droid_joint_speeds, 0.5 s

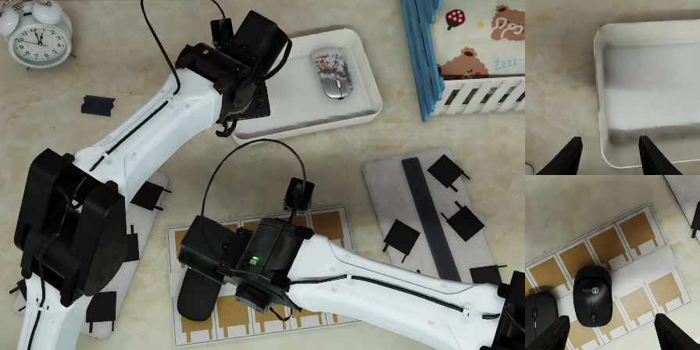R joints 65 105 80 -64 22 82, 202 -23 102, 34 -15 -93, -33 -94 3, 76. L joints -33 130 113 -51 -15 -39, 468 52 89, 43 3 -90, 14 -99 3, 52. Camera 10 13 868, 39 -1 -92, 0 -100 1

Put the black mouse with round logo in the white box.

[0.02, 0.24, -0.13, 0.36, 0.00, 0.03, 0.12, 0.07, -0.41, -0.60, 0.23, 0.07, 0.19, 0.35]
